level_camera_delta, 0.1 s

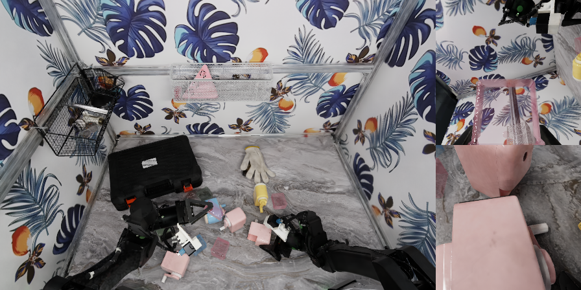R 181 849 326, -69 61 39, 50 1 87, 92. L -30 633 327, 97 -3 23, -5 93 35, 54. Camera 872, 0 74 67, 100 0 0

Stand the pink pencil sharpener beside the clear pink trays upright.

R500500500500500500501 L500497499500500500459
